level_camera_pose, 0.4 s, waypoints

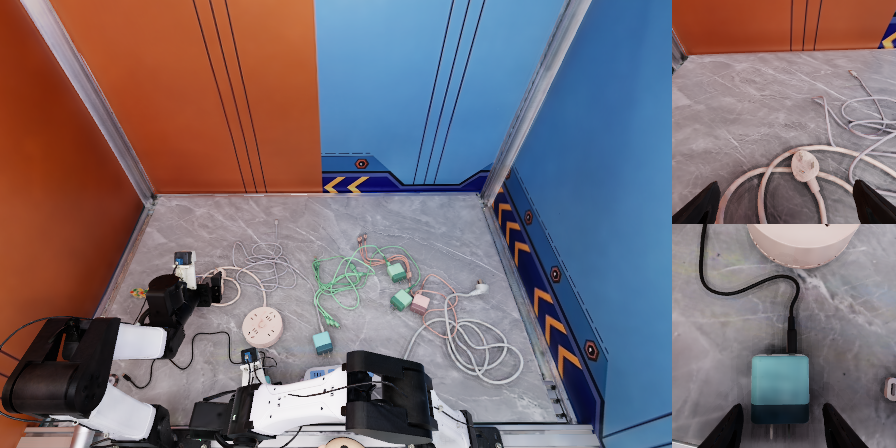R -165 843 219, -10 87 48, 97 -2 24, 57. L -359 793 503, 1 40 92, 100 1 -2, 94. Camera 875, 0 76 65, 100 0 0
R459711305490587548597498524057 L410698376501540592600501498094

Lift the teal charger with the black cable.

R457714307489587547597499525057
